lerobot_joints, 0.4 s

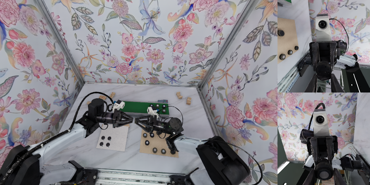R joints 30 90 27 74 -52 103, 243 -12 239, 13 98 13, -5 14 -99, 30. L joints -25 76 43 13 62 -72, 243 30 247, 4 -99 -17, 1 -17 99, 24. Camera -44 -36 809, 65 4 -76, 6 -100 -1
{"right_j1.pos": 30.0, "right_j2.pos": 89.6, "right_j3.pos": 26.9, "right_j4.pos": 74.0, "right_j5.pos": -52.2, "right_j6.pos": 102.7, "right_grip.pos": 32, "left_j1.pos": -25.3, "left_j2.pos": 76.0, "left_j3.pos": 42.5, "left_j4.pos": 12.8, "left_j5.pos": 62.0, "left_j6.pos": -71.9, "left_grip.pos": 25}

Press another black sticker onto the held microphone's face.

{"right_j1.pos": 30.0, "right_j2.pos": 89.6, "right_j3.pos": 26.9, "right_j4.pos": 73.9, "right_j5.pos": -52.2, "right_j6.pos": 102.7, "right_grip.pos": 20, "left_j1.pos": -27.5, "left_j2.pos": 77.4, "left_j3.pos": 42.6, "left_j4.pos": 15.4, "left_j5.pos": 60.0, "left_j6.pos": -73.6, "left_grip.pos": 21}
